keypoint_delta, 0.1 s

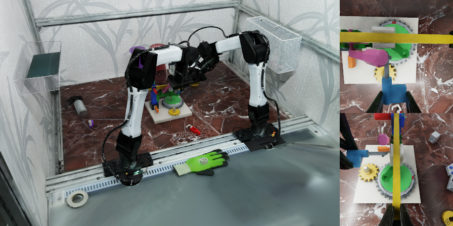R 89 730 1246, -73 63 -25, -35 -2 94, 10. L 39 720 1148, -7 95 31, 94 -4 35, 29. Camera 861, 0 60 80, 100 0 0

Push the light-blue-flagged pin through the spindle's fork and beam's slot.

R500498500498502507505502489 L499502504473501487527499508
